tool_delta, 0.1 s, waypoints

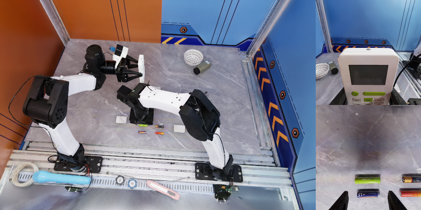R -59 798 366, 1 100 0, 100 -1 -7, 55. L -67 596 519, 100 0 -7, -7 -3 -100, 54. Camera 842, 1 86 50, 100 -1 0

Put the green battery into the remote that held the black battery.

R500500504501500499501 L500500500500500500458
